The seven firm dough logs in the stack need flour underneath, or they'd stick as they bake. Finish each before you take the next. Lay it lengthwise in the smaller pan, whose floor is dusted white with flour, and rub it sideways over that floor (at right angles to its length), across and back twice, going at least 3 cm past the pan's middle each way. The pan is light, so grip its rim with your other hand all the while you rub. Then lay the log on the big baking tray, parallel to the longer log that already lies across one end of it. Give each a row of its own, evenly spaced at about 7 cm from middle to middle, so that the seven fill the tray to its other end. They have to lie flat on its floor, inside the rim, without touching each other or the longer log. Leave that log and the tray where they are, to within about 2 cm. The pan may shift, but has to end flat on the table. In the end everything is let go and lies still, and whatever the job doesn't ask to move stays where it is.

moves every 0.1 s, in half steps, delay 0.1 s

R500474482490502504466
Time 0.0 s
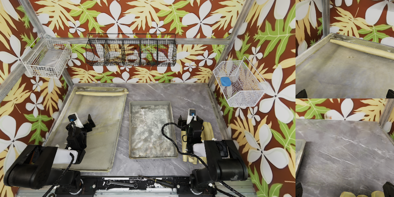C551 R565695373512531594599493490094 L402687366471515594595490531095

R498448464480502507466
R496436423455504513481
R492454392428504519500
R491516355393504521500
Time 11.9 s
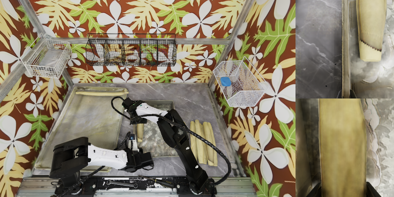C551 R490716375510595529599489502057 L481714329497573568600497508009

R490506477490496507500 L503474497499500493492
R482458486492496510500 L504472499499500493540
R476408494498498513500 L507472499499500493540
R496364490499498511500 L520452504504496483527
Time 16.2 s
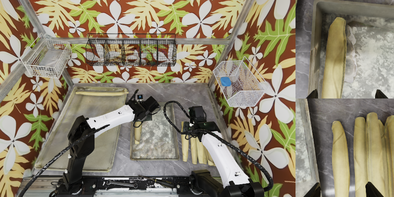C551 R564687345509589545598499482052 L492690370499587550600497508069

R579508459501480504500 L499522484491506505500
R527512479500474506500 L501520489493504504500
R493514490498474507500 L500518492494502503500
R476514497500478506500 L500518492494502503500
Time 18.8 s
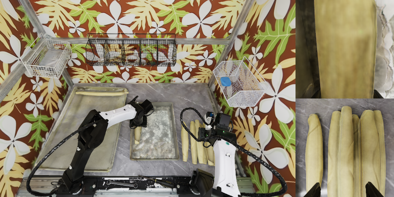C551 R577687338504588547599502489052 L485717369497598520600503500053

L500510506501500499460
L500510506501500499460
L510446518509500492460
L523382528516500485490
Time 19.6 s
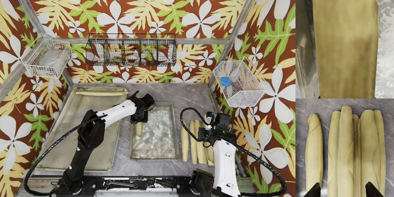C551 R578687338504588547599502489052 L488703372500597523600500500046

L352412566504426486490
L320456578501408489490
L329476594506402486490
L347478605512404484490
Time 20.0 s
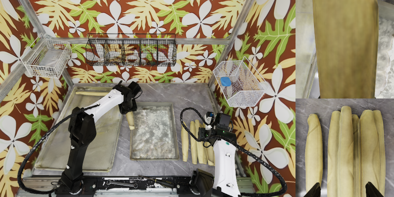C551 R578687338504588547599502489052 L467695383496598520594497534046

L358472611519404483490
L359472613523404484490
L353474608523402487490
L346470607523400490490
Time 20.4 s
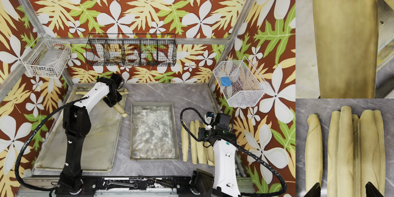C551 R578687338504588547599501489052 L442696399491597521567490573046

L344476605532402493490
L342484599539402495490
L374532560524422500490
L408570545515440502490
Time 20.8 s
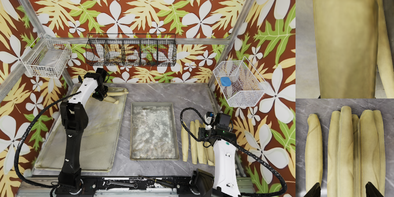C551 R578687338504588547599501489052 L418699413484596524526481595046

L449578530508462503490
L479576522503478503490
L489550521505486503490
L490526522508490503490
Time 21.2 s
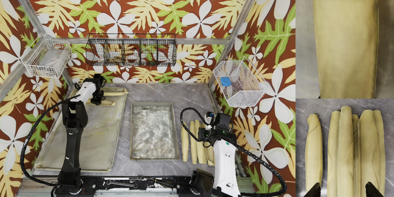C551 R578687338504588547599501489052 L410715414480596517508484598046

L490504522511492503515
L490504522511492503515
L490504522511492503513
L491508511505492503500
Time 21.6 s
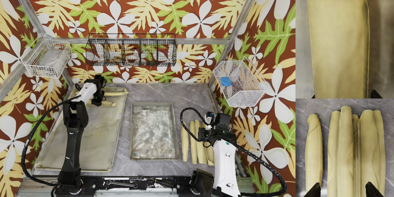C551 R578687338504588547599501489052 L410716416479596519508482598059

L496446517514492501500
L504384523524494500500
L517366504520496501500
L529352485517498501500
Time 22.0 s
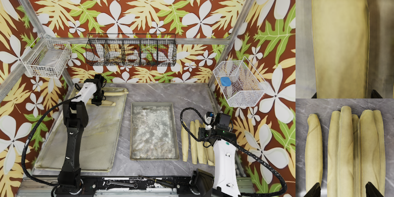C551 R578687338504588547599502489052 L410714416479596520505481598059

L539374460510498502500
L540404443504500502500
L522440450
L506462468
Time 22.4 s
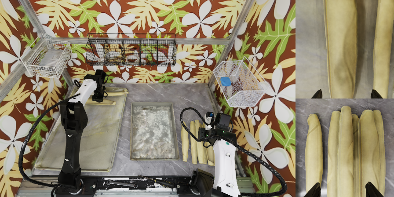C551 R578687338504588547599502489052 L417702413479595524506476597059

L495464488
L493464490
L493462490
L495462491
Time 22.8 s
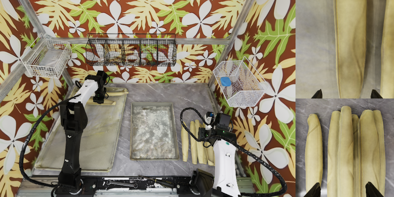C551 R578687338504588547599502489052 L418702410479595523506478597059

L496460496
L496466496
L497480497
L499494499
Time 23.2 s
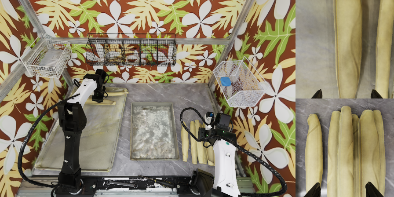C551 R578687338504588547599502489052 L418697410478594525506476597059

hold
hold
L500502503
L501502504
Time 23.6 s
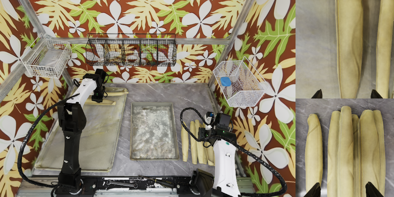C551 R578687338504588547599502489052 L418697409478594524506476597059

L501502504
L501504504
L501506501
L500508500
L500508500
R500534506493500501500 L500504500
R499570514486500502500 L500498500
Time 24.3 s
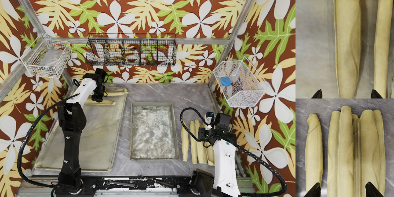C551 R578688338504588547599502488052 L418696410478594525506476597059

R501598526486500502500
R504604537489500499500
R508584536 L499510496
R509560537509502495500 L499512496
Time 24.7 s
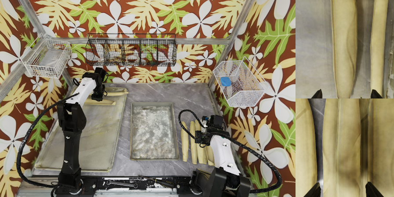C551 R577705339501594535599503488052 L418694410478594527506474596059

R508540530512502495500 L499512496
R506530524510500496500 L500512497
R503522519507500496500 L499510499
R502520514506500497500 L499510499
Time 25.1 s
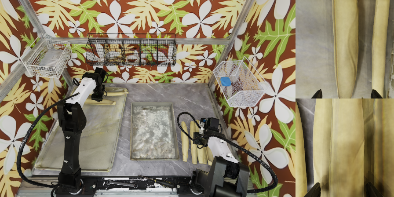C551 R578712341502593537599503487052 L418695410478594526506475597059

R502522514506498497460 L500506500
R502524514506498497460
R492518512505494503463 L516498470498510504483
R490520509504494504464 L533492441498522507483
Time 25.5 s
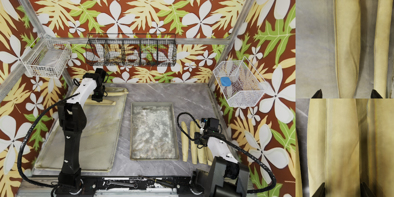C551 R579712342506593538599500485038 L418696410478594524506476597055

R496460528514494501464 L559486404499540514491
R499406544524494497490 L587456400510556518500
R492372542521494497490 L604444401517568519500
R484340542521494497490 L601450403519570521500
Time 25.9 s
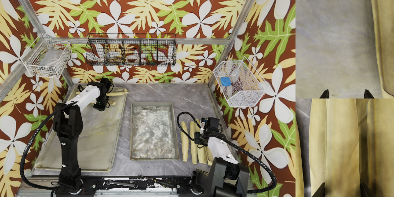C551 R579709342506592539599500486038 L426701390475595519525487596043

R433386542510492499490 L592464401519570524500
R386452535494494503490 L586474398519568524500
R351504532489494502490 L588474397520568522500
R354516538490502498490 L590472397522568521500
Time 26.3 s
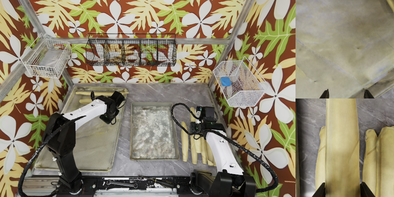C551 R566694350502590544600500496038 L442699369474592530560491579043

R363502554503510495490 L590472397524568521500
R363488572513514494490 L588476394526566520500
R360486580519514497490 L586478393527566518500
R354486583520512498490 L586478393527564516500
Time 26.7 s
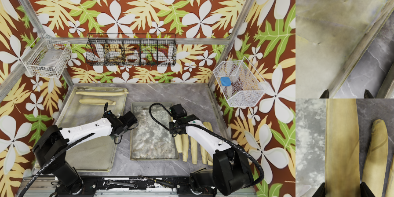C551 R540700353502594535600496503038 L457699348479587546587495550043

R353488581520510498490 L588480394529562514500
R348488580519508497490 L591484394529562514500
R352490574517506498490 L568506426524546508500
R356494567516506497490 L545528460520528504500
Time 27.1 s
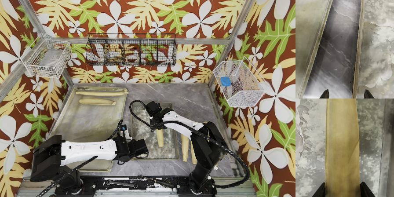C551 R514703363504593537600494504038 L473698328493580560599499513043

R388494549512506495490 L515528492515510502500
R417494537509506492490 L508512503511504501500
R463488522507506493490 L510492505509504495500
R492482515507506493490 L510488505509502495500
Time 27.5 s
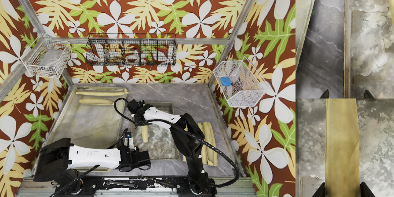C551 R494706369503592539600494505038 L476703325494577564600502506043

R505480512507504493490 L505490503507502496500
R504480513509504495490 L504490502506502497500
R501478516510502496490 L503492500
R499478517509502498490 L500494500
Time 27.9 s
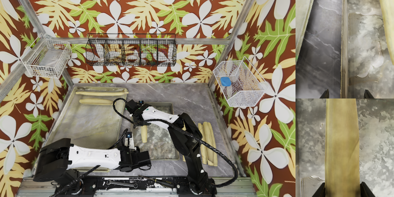C551 R494706369506592539600492503038 L477702325496576565600500506043

R498480515509502498490 L500496500
R497486511507502499490 L500496500
R498494504 L500494500
L500496500
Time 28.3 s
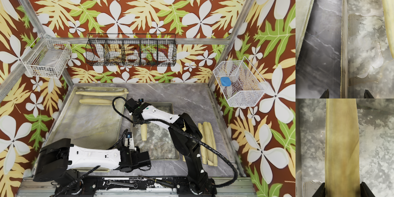C551 R494703371507590542600491502038 L477702326496575566600500506043

hold
hold
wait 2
R504536496495500497490 L497530500498500504500
R507570493492500494490 L494560500498500507500
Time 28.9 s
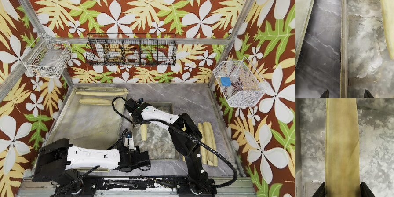C551 R494703371507590543600491502037 L477702326497575566600500505043

R509586492493500495490 L494580500497500508500
R510590491495500497490 L497586500498500507500
R507570493 L504566502499500501477
R500550503 L508548503500500497477
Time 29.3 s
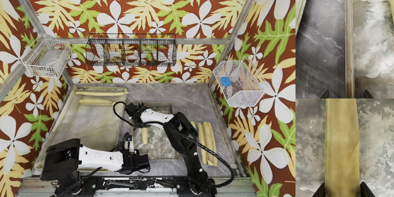C551 R496714369511591539599487502037 L475712325493575565600505505037

R497536505 L510528505500498497468
R500530503 L500526500499498501480
R500534500 L497526497496500504491
R500540500 L496526496496500504491
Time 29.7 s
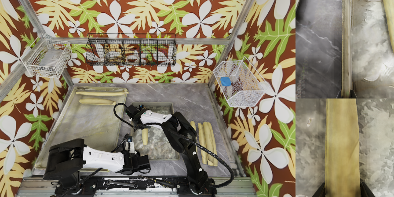C551 R496717370511591540599487502037 L476714326495574567600502506010

R534518502500500506490 L495532497496500504491
R566498502498500510490 L492538500496498504491
R605500497495500510490 L490536501494498505491
R638504497490498504490 L486534502493498507491
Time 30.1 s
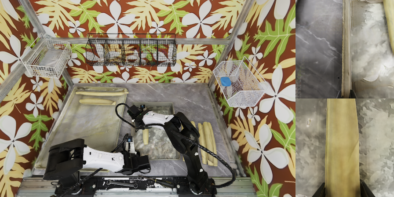C551 R499717370507591541600491501037 L478714326498573568600498506009

R639504496489496499490 L476532497492498512492
R625504495489494499490 L469530498491498514492
R585504490489492499490 L466528501492496515492
R556504487490490501490 L463526501492496515492
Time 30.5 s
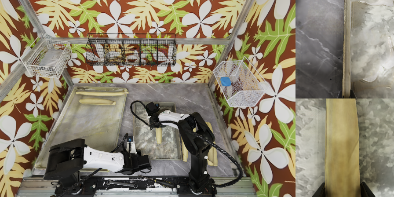C551 R520717371509592538600491498038 L479714327501573569600494506009

R469508493489490502490 L463526501492496515492
R400514499489492502490 L462526499492496515493
R358514498489496502490 L462526499492496515493
R336516489488496505490 L463526498491496516493
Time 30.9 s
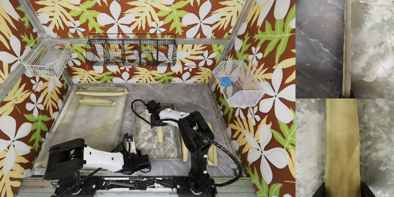C551 R516717374510593536599490500038 L479714327501573569600493506009

R363514473486500505490 L465526497491498516493
R387514473484506503490 L466526498491498516493
R430514476483508502490 L468526497491498516493
R460514477483506499490 L468524494491500516493
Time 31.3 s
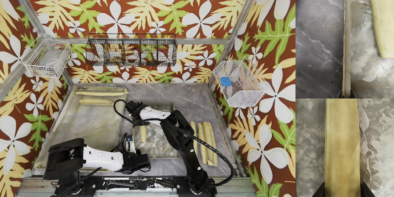C551 R491717374506593536600492504038 L479714328500573569599493508008

R548508470483504499490 L471524491491500516493
R619500465483502499490 L472524490491502516493
R661502463482500498490 L472524490491502516493
R684502474480500496490 L472524490491500516493
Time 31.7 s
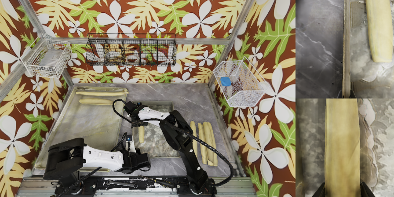C551 R494717372506594534600493502038 L478714328500573569599493508008

R659504489485498498490 L472524490491500516493
R628504490489494502490 L472522490492500515493
R584502486490490504490 L472522490493500517493
R556502485490490504490 L472522490493500517493
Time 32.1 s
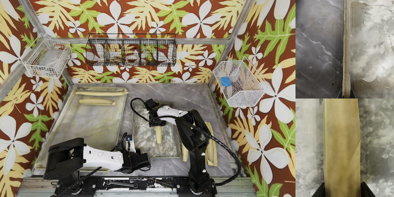C551 R520717371510596527600491498038 L478714328500573569599493508008

R472508493490490504490 L472524490491500516493
R400514499490492504490 L472524490491500516493
R358514498490496504490 L472524490491500516493
R336514489491496505490 L472524490492500515493
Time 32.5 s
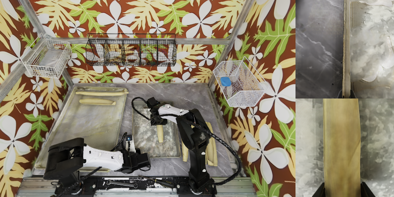C551 R517717374510596526599489501038 L478714328500573569599493508008

R360514473487502506490 L474522489492502515493
R384514470484506503490 L474524489492502515493
R428514474483508502490 L475524487491502516493
R459514475483508499490 L475524487491502516493
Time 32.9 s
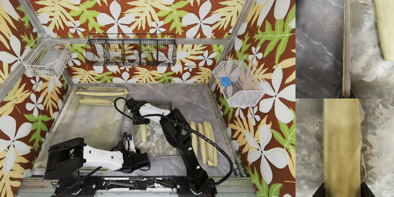C551 R491718374507596527600492504038 L478714329499573569599493509008

R506500468489506499490 L482512489492502512493
R532484463497502500490 L490498492494502508493
R533488465497500500522 L495492494495502507493
R529488469496500498522 L500486494495502507493
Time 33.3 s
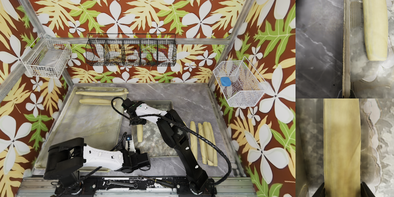C551 R489717372507596526600492502038 L478714329499573569599493509008

R515490484497500500520 L503484495494504505535
R512496486 L505484493496504504535
R503444492498500504500 L514460498499502499524
R494388503502500509500 L537438496501504486500
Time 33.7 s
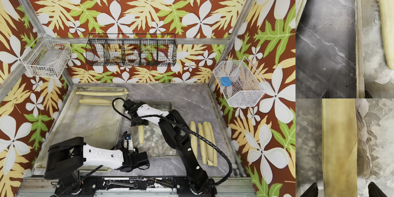C551 R491716371508596527600491501058 L474714329492575566600502510041

R536362481503502506500 L538410498502502482500
R583360455500502503500 L541386501507502478500
R653410425501506499500 L552374534504502478516
R691462414503508497500 L563378564500504476516
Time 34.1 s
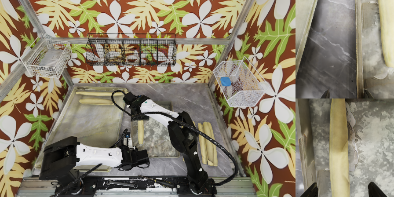C551 R494696370503594533600497500058 L473707328490577563599506508045

R708498420507508499500 L579410609490506480509
R692498435514506504500 L588440639484508482500
R677490448521502508500 L598458651481514485500
R668488454524500508500 L603464650480518483500
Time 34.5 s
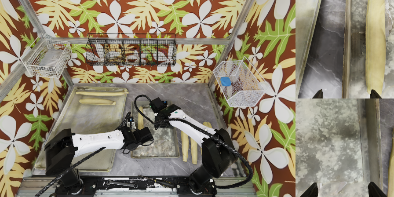C551 R529692356508593536599495490058 L478698345488583555599507511057

R641494459519496507500 L596454621485520481500
R612500463514492506500 L588446598491518478500
R554508479504484504500 L568452555500514482500
R513516488498482504500 L556456530505510482500
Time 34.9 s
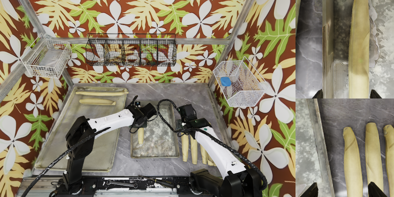C551 R555688350510588547598499481058 L485698364490590543600508506057

R486520494496482504500 L547460514511508482500
R485522492494484505500 L549456518514504479500
R486522491494488505500 L554454524518502478500
R488522489494490505500 L554452527520500477500
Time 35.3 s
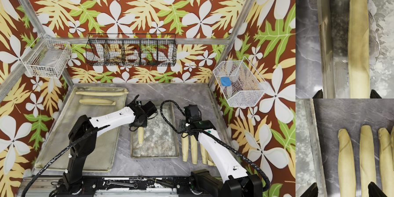C551 R557688350509587548599499485058 L485699363490592538599510502057

R489518491496492504500 L550456525518500478500
R495510494498496504500 L539468519517500482500
R497504500 L525478515512498486500
L515482514509498489500
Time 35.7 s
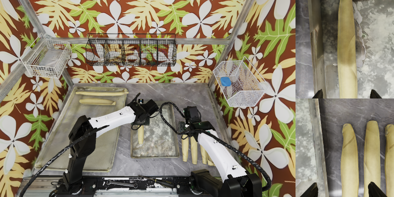C551 R555691349505588546599500489058 L490695365496591542600504501057

L507484510507496493500
L503486506504498496500
L497488503
L497488503
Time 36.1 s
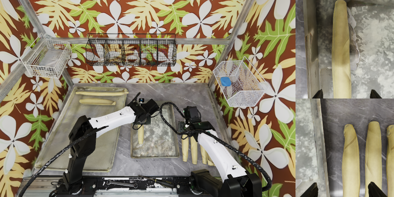C551 R555691349504588547599501490058 L492695366499590544600501502057

L496490501
L496492501
L496498501
hold
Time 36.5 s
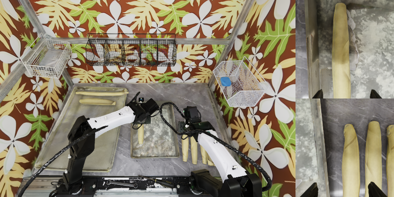C551 R555691349504588547599501490058 L492693367499589545600500502057

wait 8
R528498486 L501522510487498501500
R554496470 L502540523477496499500
R596492457 L501572528463496498500
R613492449499492499500 L493608525452496500500
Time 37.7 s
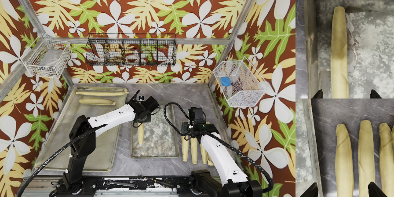C551 R561690347506587548599502485058 L492693370501590543600498504057

R624492453495486497500 L482634498452500506500
R620492460493478498500 L480636472457504509500
R588494466493472501500 L489606464470506508500
R561488478499470501500 L497584470480506505500
